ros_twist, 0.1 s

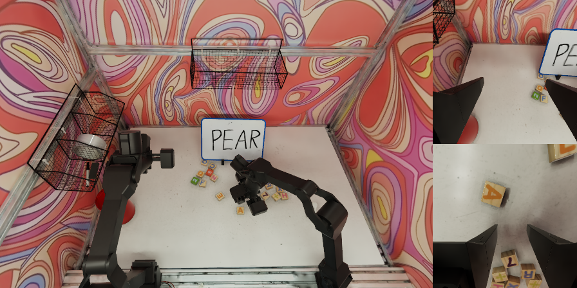R 302 -56 41, 1 2 -100, 95 32 1, 41. L 358 308 288, 75 -1 -66, 0 -100 1, 86. Camera -87 81 912, 62 0 -79, 0 -100 0

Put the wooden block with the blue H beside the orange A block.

right_twist: {linear: {x: 0.216, y: -0.302, z: -0.004}, angular: {x: 0.00, y: 0.00, z: 0.00}}
right_gripper: {position: 0.041}
left_twist: {linear: {x: 0.000, y: 0.000, z: 0.000}, angular: {x: 0.00, y: 0.00, z: 0.00}}
left_gripper: {position: 0.086}
